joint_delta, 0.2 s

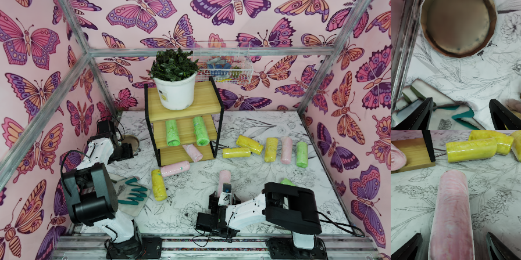R joints 79 111 48 -25 63 87, 198 -52 32, 87 -15 -47, -16 -99 2, 80. L joints 17 93 66 -42 0 1, 349 415 107, 34 10 -93, 30 -95 0, 69. Camera -129 66 867, 64 1 -77, 0 -100 -1

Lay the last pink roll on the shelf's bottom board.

R489512490553497475501 L500500500500500500501
